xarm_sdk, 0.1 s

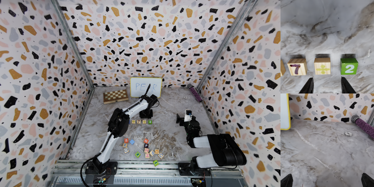R 356 -296 99, 97 -2 -25, 0 -100 8, 94. L 342 10 60, 2 -1 -100, 0 -100 1, 37. Camera -106 64 883, 66 -1 -75, 1 -100 2
right.set_servo_cartesian([356.5, -295.8, 98.6, 162.1, -74.5, 17.1])
right.set_gripper_position(850)
left.set_servo_cartesian([342.0, 10.3, 59.9, 179.2, -1.0, 0.0])
left.set_gripper_position(332)

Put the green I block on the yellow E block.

right.set_servo_cartesian([356.5, -295.8, 98.9, 162.2, -74.6, 17.0])
left.set_servo_cartesian([312.2, 13.1, 81.4, 180.3, 0.7, 1.6])
left.set_gripper_position(339)
